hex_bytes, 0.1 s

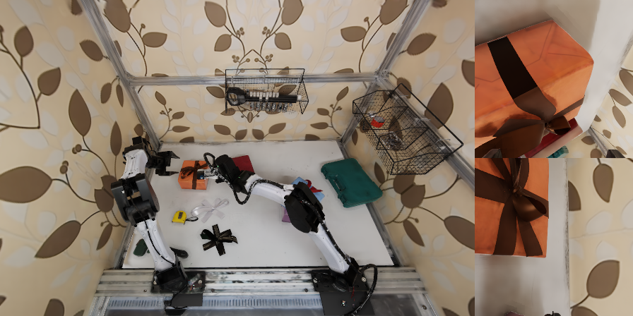R -127 748 569, -52 46 72, 2 -84 54, 0. L -314 751 578, 53 74 41, 5 -51 86, 67. Camera 885, -2 77 63, 100 2 0

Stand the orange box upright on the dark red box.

7FE7ED807800800800FFF8008008008027FE7F3489
